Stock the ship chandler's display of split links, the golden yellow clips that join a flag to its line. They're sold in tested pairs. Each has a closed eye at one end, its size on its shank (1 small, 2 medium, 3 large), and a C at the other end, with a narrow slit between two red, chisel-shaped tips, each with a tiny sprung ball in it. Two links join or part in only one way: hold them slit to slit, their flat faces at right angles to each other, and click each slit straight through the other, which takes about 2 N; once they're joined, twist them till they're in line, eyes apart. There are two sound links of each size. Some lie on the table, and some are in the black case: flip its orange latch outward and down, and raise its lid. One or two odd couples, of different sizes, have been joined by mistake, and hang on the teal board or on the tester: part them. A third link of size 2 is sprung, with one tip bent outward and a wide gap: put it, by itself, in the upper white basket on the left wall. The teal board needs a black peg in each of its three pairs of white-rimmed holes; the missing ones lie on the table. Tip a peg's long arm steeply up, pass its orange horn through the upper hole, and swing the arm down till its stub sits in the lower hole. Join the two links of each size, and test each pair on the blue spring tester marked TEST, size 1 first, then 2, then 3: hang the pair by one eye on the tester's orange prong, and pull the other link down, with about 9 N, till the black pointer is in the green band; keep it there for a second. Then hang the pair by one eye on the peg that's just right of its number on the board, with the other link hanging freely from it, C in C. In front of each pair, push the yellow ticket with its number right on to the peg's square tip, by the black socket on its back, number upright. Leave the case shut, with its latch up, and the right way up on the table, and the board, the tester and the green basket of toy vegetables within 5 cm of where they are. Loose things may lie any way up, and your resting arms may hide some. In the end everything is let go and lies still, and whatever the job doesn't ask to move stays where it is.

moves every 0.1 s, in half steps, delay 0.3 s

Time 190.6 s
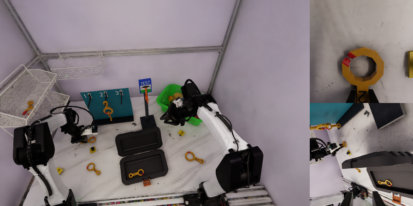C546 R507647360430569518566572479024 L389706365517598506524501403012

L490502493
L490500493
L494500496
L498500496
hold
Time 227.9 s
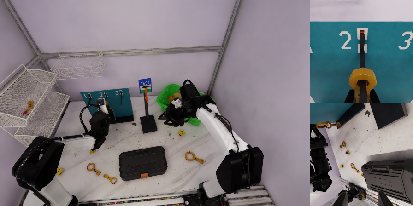C546 R505648359431570518568572485038 L426660396485512598599502515015

R472490500559484490500 L516492405500502498490
R472488502561486490500 L514486403500502496490
R481486509547492493500 L507484428
R481484511546492495500 L514466441502510496490
R481484511546492497500 L524460445500518496490
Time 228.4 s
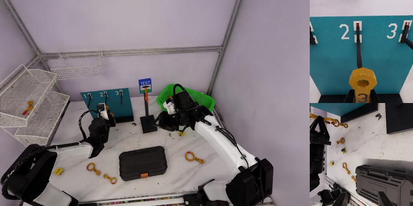C546 R498648353432568527573567515038 L430660385488513598599503512015

R480488505544492497500 L530464444498524498490
R478482503546492499500 L542456441498532498490
R478476507548494501500 L546462441496536500490
R478478507546494501500 L548470445492536501490
R476476506548496501500 L552464443494540504490
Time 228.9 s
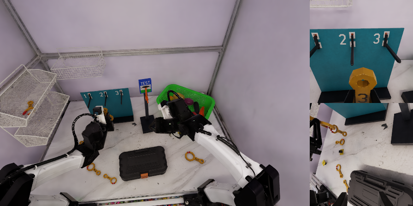C546 R494649351432564536573559535038 L433651375496510599600501504015

R474474506550496503500 L556458444494542504490
R476474506548496503500 L554448447498540502490
R478470507550498505500 L556436446500542500490
R476466506554498508500 L558434444500542500490
R476466504550498509500 L554442445500540500490
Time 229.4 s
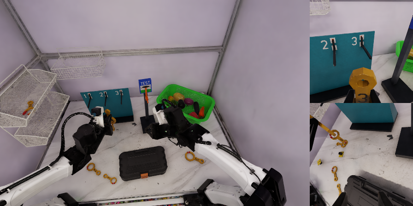C546 R489650349430556544571548552038 L441643366517513598598501482015

R474462506551500511500 L556438442500542500490
R472458506553502514500 L554438439500542500490
R474460504549502515500 L552438441502540500490
R474456502551502517500 L552434437504542498490
R474450504553504519500 L552432435504544498490
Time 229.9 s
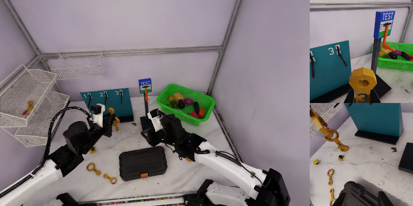C546 R484651346427545551567535565038 L450632357539514591592501460015

R474450502549504519500 L548436439502540498490
R470446498553506523500 L535450452504530498490
R466448496556506528500 L520470465504518498490
R460456491556508530500 L510488477502510498490
R466456496552510531500 L505488480502506498490
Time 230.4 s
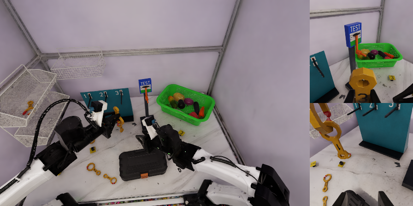C546 R478651344423530556563521575038 L459621349559513579580501440015

R474442498548512533500 L503482484504506496490
R484432501542512535500 L503480484506504496490
R490434499536512534500 L501480486506504496490
R494442498530510532500 L501484492504502496490
R496454496524510528500 L498490498
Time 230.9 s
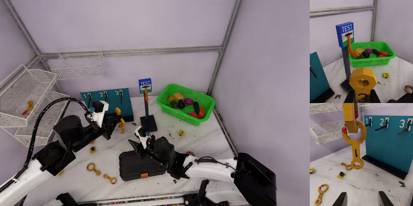C546 R470652340420510559560506580038 L460621347563515576577501436015

R496458496522508526500 L500494502
R496462494520508525500 L500496502
R502466496517508521500 L500496502
R508470497513508517500 L500496502
R512468499509508517500 L500496502
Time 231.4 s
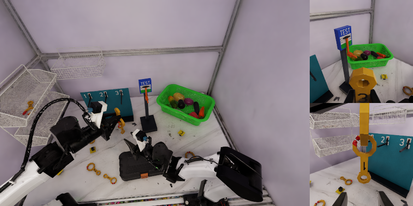C546 R466648339421493561561501579038 L461619345564513575576501435015

R512474501507506512500 L500496502
R510482501503504510500 L500496502
R508488501503504508500 L500496502
R508490501501504508500 L500496502
R504494500502502506500
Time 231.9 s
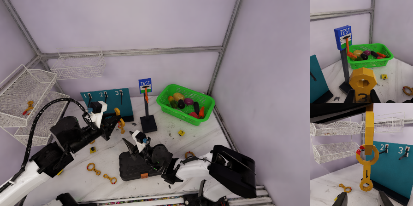C546 R465646339422486561562500578038 L461619345564513575576501435015

R502496500
hold
hold
hold
R500504500
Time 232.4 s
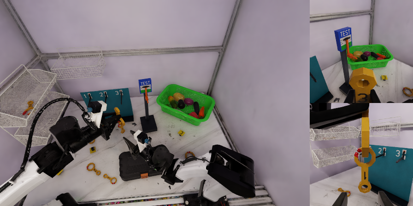C546 R466644339424482562563501577038 L461619345565512575576501435015

R500504500
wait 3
R489498513500502500500
R482496525
R478490533
R478472533502504506500
R484468523503502508500
R483474517502500506500
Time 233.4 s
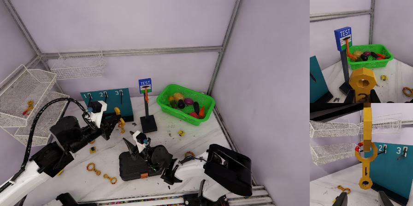C546 R465647340424484563564500577038 L461619346565512575576501435015

R485478517
R483472521502500506500
R481472521502500506500
R479476519
R481480517
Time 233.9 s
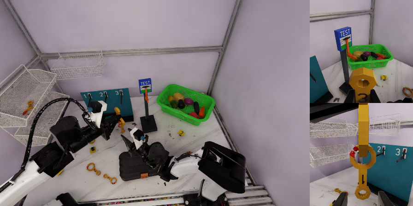C546 R462646343425483564565500576038 L461619346565512575576501435015

R487482513
R491484511
R493484510
R491484507
R493484508
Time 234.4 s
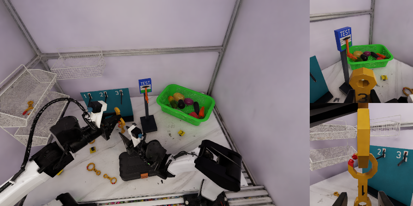C546 R460644345426482564565500576038 L461619346565512575576501435015

R493484508
R493486508
R496492504
hold
hold
hold
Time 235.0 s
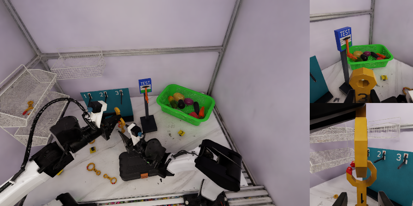C546 R460642346426481564565501576038 L461619346565512575576501435015

hold
hold
R500500500500500500462
R500500500500500500462
R500500500500500500483
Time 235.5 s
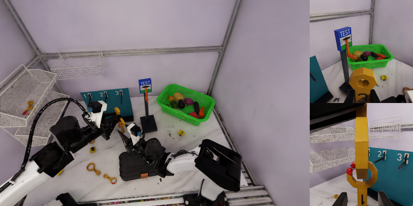C546 R459642346425481564565501576038 L461619346565512575576501435015

R500500500500500500491
R500500500500500500491
R500500500500500500491
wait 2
R496496494489498511491 L494502506491500487490
R493492488477496521491 L487502509479498477490
R491490485468496528491 L485504513472498466490
R491488485462498534491 L485504511468500462490
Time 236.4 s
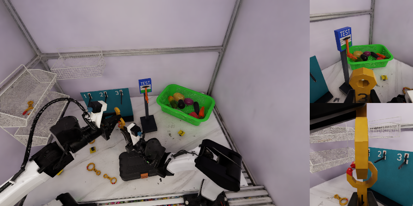C546 R459642346425481564565502576010 L461619345565512575576501435015

R493488488460500535491 L489506509467502458490
R495490490458500535491 L491510509465502458490
R497492492456502535491 L491514509465502458490
R499494492456502535491 L491520509463502457490
R499496490456502535491 L493522510463502457490
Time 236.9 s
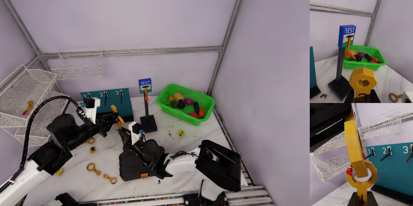C546 R457641344427481565560527575010 L458618347566511574574475438015

R499496490456500535491 L493524510463504457490
R499494490456500535491 L493526510463504457490
R501492490456500533491 L493526508465502456490
R503490490456502533491 L496524506465502456490
R503488490458502535491 L494522506465502456490
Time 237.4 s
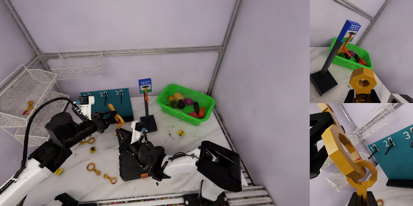C546 R455640343431483570551557564010 L456619349568510572564444447015

R505486490468502526491 L496516506476502468490
R507490492481502517491 L498514502485502481490
R508494495489502507491 L502512500493504489490
R509494493 L500512500496502496490
R507492492 L502514498
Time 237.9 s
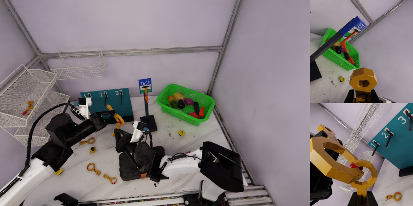C546 R454639342434488574538579547010 L455621350570508571548422460015

R507492492 L502514498
R504492494 L500514498
R504492494 L500512500
R502494496 L498510500
R502494498 L496506502
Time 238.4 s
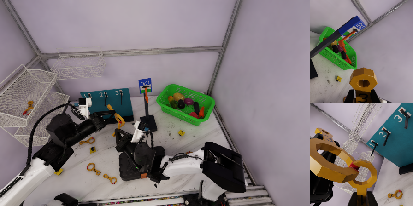C546 R455639342435489575537582544010 L455621350571506570545420461015

R502496500 L496504502
R502496500 L496502502
hold
hold
hold
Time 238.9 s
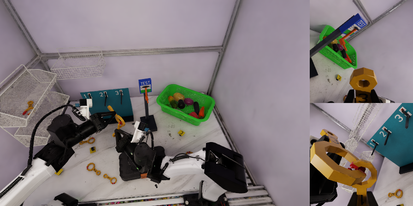C546 R455638341434489575537582544010 L455623350572507569545419462015

hold
R504498502 L500502500
R506500504502504500491 L500502498500500500490
R506500504
R504502504
R504504504
R502506502
R502506502
R502506502
R500506502
